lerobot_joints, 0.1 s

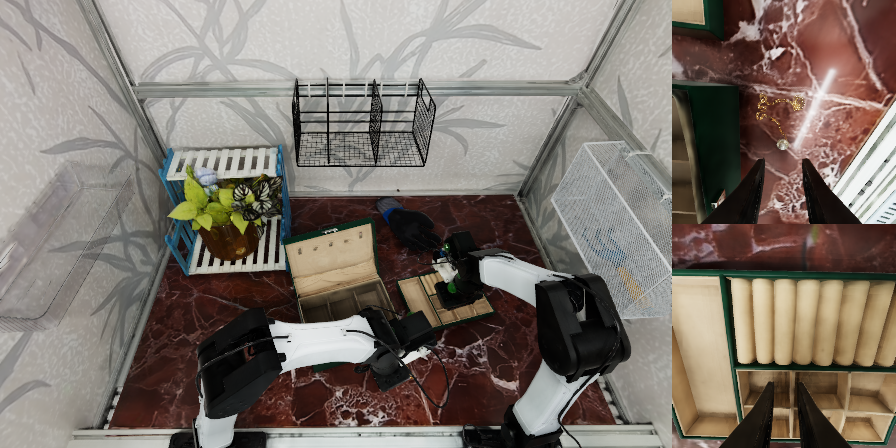R joints 12 102 60 -39 -1 -5, 331 -237 22, 16 5 -99, 28 -96 0, 24. L joints -68 109 75 -45 0 0, 147 -57 49, 7 -18 -98, -93 -37 0, 38. Camera -123 56 885, 64 0 -77, -1 -100 -1
{"right_j1.pos": 11.6, "right_j2.pos": 102.0, "right_j3.pos": 59.8, "right_j4.pos": -38.6, "right_j5.pos": -0.8, "right_j6.pos": -5.1, "right_grip.pos": 26, "left_j1.pos": -68.0, "left_j2.pos": 108.8, "left_j3.pos": 75.4, "left_j4.pos": -45.5, "left_j5.pos": 0.1, "left_j6.pos": -0.3, "left_grip.pos": 41}

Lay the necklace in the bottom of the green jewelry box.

{"right_j1.pos": 11.6, "right_j2.pos": 102.0, "right_j3.pos": 59.8, "right_j4.pos": -38.6, "right_j5.pos": -0.8, "right_j6.pos": -5.1, "right_grip.pos": 27, "left_j1.pos": -67.8, "left_j2.pos": 110.8, "left_j3.pos": 72.0, "left_j4.pos": -40.4, "left_j5.pos": 0.1, "left_j6.pos": -0.4, "left_grip.pos": 42}
